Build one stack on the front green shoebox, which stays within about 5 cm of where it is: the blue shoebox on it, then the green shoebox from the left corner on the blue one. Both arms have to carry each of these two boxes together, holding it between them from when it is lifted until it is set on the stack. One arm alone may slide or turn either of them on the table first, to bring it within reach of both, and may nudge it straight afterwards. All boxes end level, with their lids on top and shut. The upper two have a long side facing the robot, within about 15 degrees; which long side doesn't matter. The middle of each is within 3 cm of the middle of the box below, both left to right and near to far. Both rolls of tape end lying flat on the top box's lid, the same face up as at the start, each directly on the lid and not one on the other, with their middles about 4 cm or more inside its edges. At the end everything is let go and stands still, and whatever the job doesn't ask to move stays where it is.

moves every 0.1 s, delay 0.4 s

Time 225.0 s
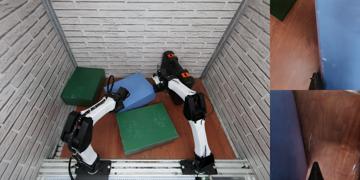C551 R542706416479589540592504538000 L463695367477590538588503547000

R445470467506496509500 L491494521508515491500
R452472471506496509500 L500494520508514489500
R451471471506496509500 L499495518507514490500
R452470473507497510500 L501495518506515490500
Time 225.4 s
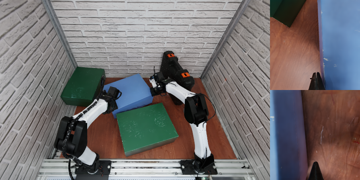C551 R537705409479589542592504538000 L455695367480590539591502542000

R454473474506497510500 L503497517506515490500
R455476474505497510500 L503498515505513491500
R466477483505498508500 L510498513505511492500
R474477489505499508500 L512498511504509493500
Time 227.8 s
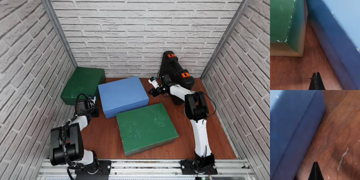C551 R528712415429564528561537570000 L432706374512566574599495489000

R494487502505497504500 L507481521527518506500
R495489501504498503500 L506480518526517506500
R497491501503498502500 L507481515525516506500
R498493500 L506488513523516505500
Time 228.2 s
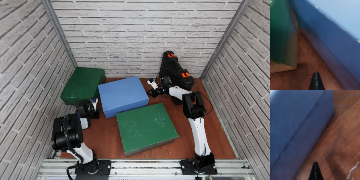C551 R526714416422558524553539576000 L434711378524552582596500472000

R499495499 L506491511522515505500
R499496500 L506488511523515506500
R500496500 L505487511524515507500
R500496500 L504484510522513506500
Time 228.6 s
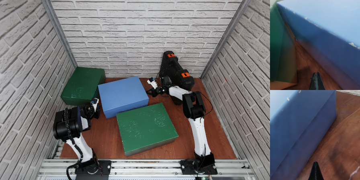C551 R525712416420555524550538578000 L435712381532540586592507462000

R500496500 L502482509518510505500
R500496500 L502481507515508504500
R500497500 L501483505512506504500
R500497500 L501488504509505503500
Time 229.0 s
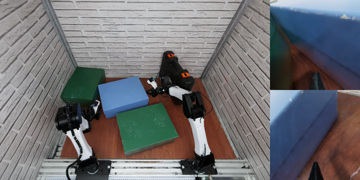C551 R525712416420555524550538578000 L436714383540530587588514455000

R500497500 L500491503507504503500
R500497500 L500493502506504502500
R500497500 L500495501504502501500
R500497500 L501498500
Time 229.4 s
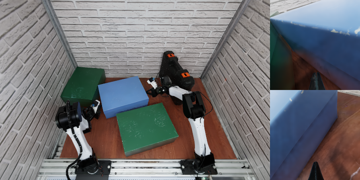C551 R525712416420555524550538578000 L437711384542525587586519453000

R500497501
hold
hold
L501502500
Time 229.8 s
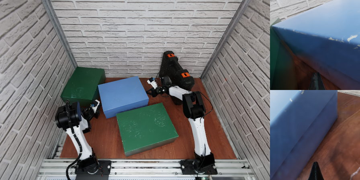C551 R525712416420555524550538578000 L436710385544521587584523452000

L500502500
L500502500
L499502500
L500502500
L499502500
hold
L499502500
hold
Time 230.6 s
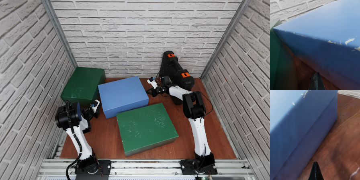C551 R525711416420555525550537578000 L436709385544520587584524452000

R501502504506500497500 L494502494
R501503508512499494500 L488502489498498500500
R499503509518497494500 L491502497499500500500
R497502508521494495500 L496500507
R495502503522490498500 L502496510502504501500
R493502500522487500500 L503496507502504501500
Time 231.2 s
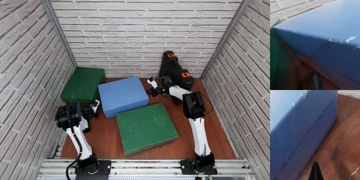C551 R525711417421556526550535579000 L435710384543521588585523453000

R492502495521485502500 L506499501501504500500
R492501492520483504500 L507500499500504500500
R487503490514487504500 L512499502501503500500
R483505489508491503500 L518498504501503501500
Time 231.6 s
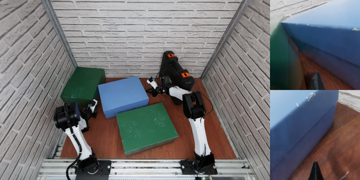C551 R525711419421553531546517587000 L432710386541521589586523454000

R482507488504493503500 L519497504501504500500
R481508485501493503500 L514497502502503500500
R478508481499492503500 L511496501502503500500
R477509478498491503500 L513495500502504499500
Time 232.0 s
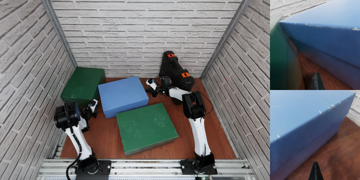C551 R523709419417547530536503593000 L435711386544522587585522452000

R475509475497490504500 L518494498502507498500
R474508473497489505500 L521493497502509498500
R477492475499489505500 L523479497504509499500
R479477476500489506500 L525465498506509499500
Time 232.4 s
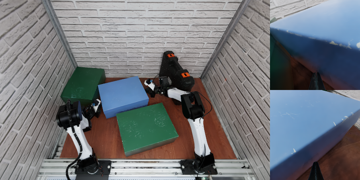C551 R517708416414544526530502595000 L439711386547522585583522448000

R484459475500489506500 L530447497506509499500
R489442474500489506500 L535431496507510499500
R488428472500489507500 L534422495507511499500
R485423471500489507500 L532424493504511498500
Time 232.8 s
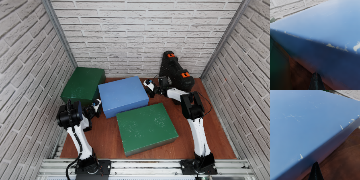C551 R518708416414544526531502595000 L439710387547523585583521449000

R481424465499489507500 L527431490501513498500
R481427458498489507500 L525433488499514497500
R485438444497488506500 L528441476499518497500
R488447434497488506500 L532450463499522497500
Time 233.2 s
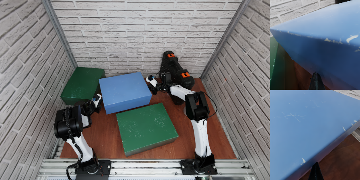C551 R522691416415544529533501595000 L443690387548518586582526449000

R492466429496488506500 L537465455499524497500
R493482430495487506500 L540473454500525497500
R493493437495487506500 L540476456502524497500
R494498440495486507500 L543478454504525497500
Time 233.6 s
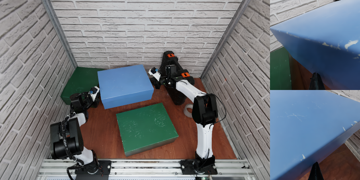C551 R524669408415542531533498594000 L444672384550519584581525446000

R496498439496485508500 L544480451505525496500
R496495439497484508500 L545483449505525496500
R498492439499485509500 L544484449505525496500
R500491440499485509500 L544485449506524496500
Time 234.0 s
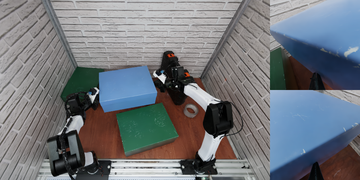C551 R530664394415543530534500594000 L448668376557522579576522439000

R501493441499485509500 L543486450505523496500
R502494443499486508500 L544488449505523496500
R504497443498486508500 L544488449505523496500
R503499445497486508500 L542489451504523496500
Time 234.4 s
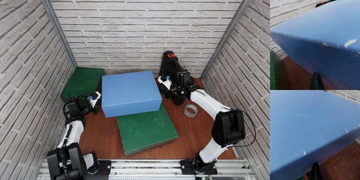C551 R536664381415543529533501595000 L454667366564521574570522432000

R503500444497486509500 L542490450504523495500
R503501443496485510500 L541491449504523495500
R499501448496485510500 L538492453503521495500
R500500447495485511500 L538492452503522495500
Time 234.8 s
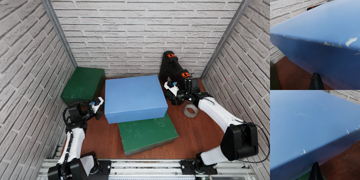C551 R543662369414542529532499595000 L460666356570520569565523427000

R500501444495485511500 L538493450503522495500
R496502451494485511500 L534494456503520495500
R495502450494486512500 L533496455503520495500
R496503449493486514500 L533497455503519495500
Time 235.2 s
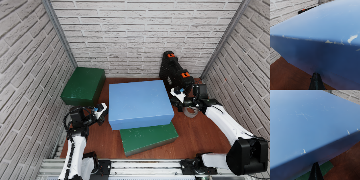C551 R550663359414542529532498595000 L467666347575520564559523423000

R497509446492486515500 L534501453503519495500
R495508447492486516500 L532505455502518495500
R488510453492485517500 L525508464502515495500
R484512457491485518500 L520511472502513496500
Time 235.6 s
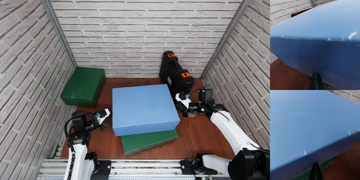C551 R556665351415543531532497595000 L473668338579519558554524419000

R479510463491485519500 L516512479502511496500
R477506468493485520500 L514507483504511496500
R476500472494486520500 L513501485505511496500
R476497474494487520500 L513497485506512496500
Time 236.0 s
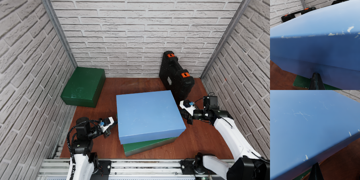C551 R561672344417546531533497594000 L478673330583518553548523416000

R482499478493489516500 L509494489506509497500
R488502482492492512500 L504494493505505498500
R488500482492492512500 L504492493505505498500
R491503486492494510500 L501493497505503499500
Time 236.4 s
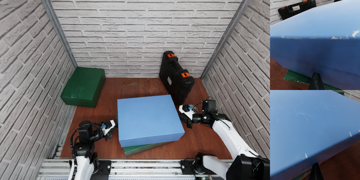C551 R561677342416546530532497595000 L478680330582521553550520416000

R495505490493496507500 L499495499505501500500
R498507493493498505500 L497495501505499501500
R498506494493499505500 L498496501505500501500
R500507495493499504500 L497496501504500501500
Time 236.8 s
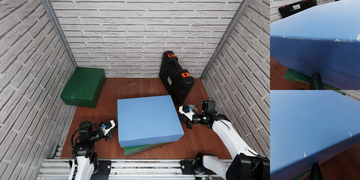C551 R561678341415545528530496595000 L478681330581521554551520416000

R502508496493499504500 L494496501504499501500
R505508497494500503500 L493497501504499501500
R506507499495500502500 L493497500503499501500
R506506499495500502500 L493497500
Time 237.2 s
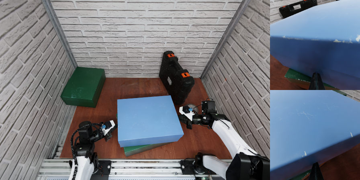C551 R561678341415544528529496596000 L477681330581521555551521417000

R504506499495500502500 L496496499
R501506497494499503500 L499495498
R499505496494499503500 L502492497504502500500
R499505497494499503500 L502491498504502500500
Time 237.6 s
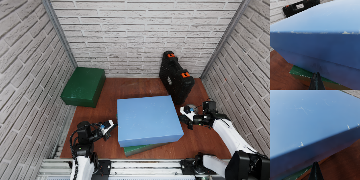C551 R563678341415545528530496595000 L474681331579521558554522419000

R499505497495500503500 L501491498504501500500
R499506497494500503500 L501492499504501500500
R499505497495500503500 L501492499503501500500
R499504497496500503500 L501494499
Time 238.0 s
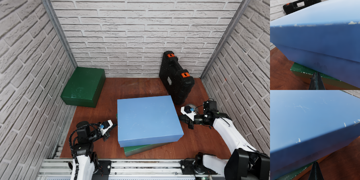C551 R564679341415545528530496595000 L474682331579522558554521419000

R499502497498500502500 L500495500
R499501497 L500498500
R499502498
R499502498
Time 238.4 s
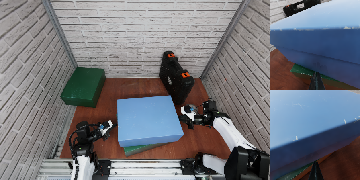C551 R564680341415545526530500595000 L474681331579520558553523419000

R499502498
hold
hold
hold
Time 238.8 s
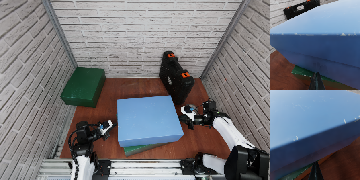C551 R564680341414544526530501596000 L474680331579520558553524419000

hold
L493498509497494496500
L486495518493489492500
L480493525490484487500
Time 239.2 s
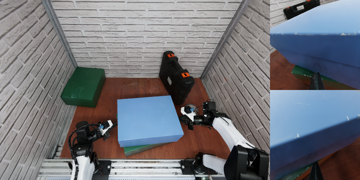C551 R564680340414544526530502595000 L474680331579520558553524419000

L476493529488482485500
L474492529489480484500
L473493529489480483500
L472493529490479482500
L471494528490479481500
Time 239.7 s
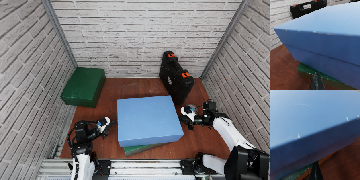C551 R564680340414544526530502595000 L470678336574518564563512423000

L470496527490479481500
L469497526491479481500
L468498524491479480500
L467498523492479480500
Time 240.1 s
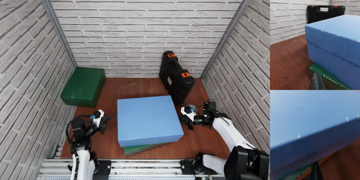C551 R564680340414544526530502595000 L463676344564515575576492436000

L466498522493479479540
L466498522494479479540
L465498521494479479540
L465497520495479479537
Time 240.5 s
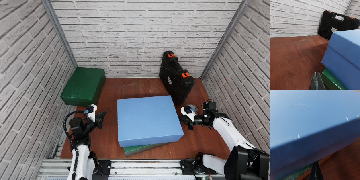C551 R564680340414544526530502595000 L454675351552513584583471453000

L464497520497479479529
L463495520498478480512
L462494520499478480500
L461492519500478480500
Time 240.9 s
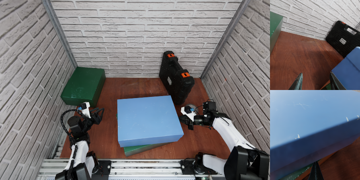C551 R564680340414544526530502595000 L445677357539514591581449473063

L459493520501478480500
L459494519501478480500
L459496518501478480500
L459497517502478480500
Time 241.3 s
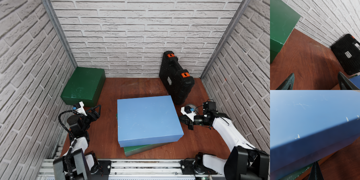C551 R564680340414544526530502595000 L437680363525515596572432492074

L459500516502478479500
L459502515502478479500
L459503515503478479500
L459504515504478480500
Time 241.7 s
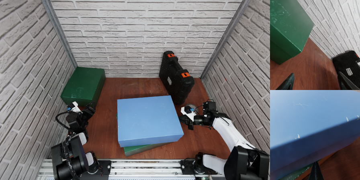C551 R564680340414544526530502595000 L427682368510516598557418508074

L458507514504478480500
L458509512504478479500
L460508511504479481500
L465507509505480483500
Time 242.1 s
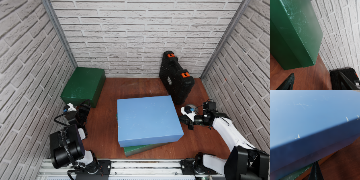C551 R564680340414544526530502595000 L417687374496519598536409520074

L471506506504483486500
L478503503504487490500
L481502501504488492500
L482502501504489493500
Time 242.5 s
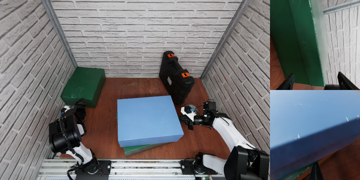C551 R564680340414544526530502595000 L407692378483523596514404525074

L482504501503490494500
L483503501503491495500
L484503500503491495500
L485503500503491495500
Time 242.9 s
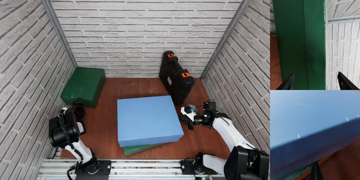C551 R564680340414544526530502595000 L403695380477524594502403525074

L486504500502491495500
L487502499502492497500
L490501498502494498500
L492501497502495499500
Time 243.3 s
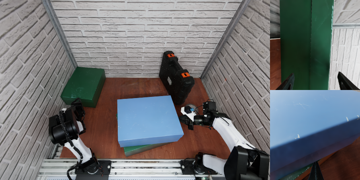C551 R564680340414544526530502595000 L400697381474525593496403525074

L493501497502495499500
L493500497502495500500
L493499497502495500500
L494500497501496500500
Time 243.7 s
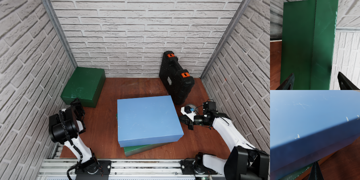C551 R564680340414544526530502595000 L399697381472525593493403524074

L496500497
L498501498
L500503498
L501503498
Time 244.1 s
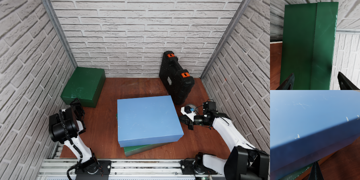C551 R564680340414544526530502595000 L397697381469524592492403522074

L502503499
L502503499
L502503499
L502503499
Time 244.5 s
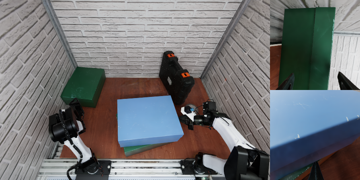C551 R564680340414544526530502595000 L396696381467523592492403521074

L501502499
hold
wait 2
L498499511
L495498521
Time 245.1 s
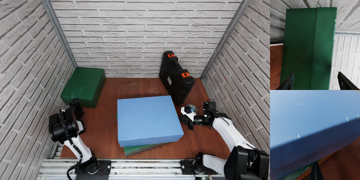C551 R564680340414544526530502595000 L396697381467524591491403522074

L493498526
L491497525
L496499516500501500493
L499500509499501500493
L501499505500501500486
L501498505500501500486
L501497505500501500486
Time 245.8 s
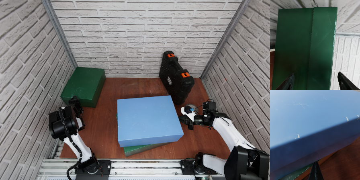C551 R564680340414544526530502595000 L393697387467523591491403522072

L501498504500501500486
L501500503499500500486
L502502502499500499486
L502505501498500499486
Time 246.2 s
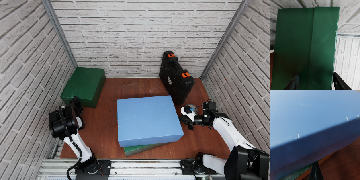C551 R564680340414544526530502595000 L393697387467523591492403522053

L503505500498501499486
L502505500498501499486
L502505500498500499493
L502505500498500499493
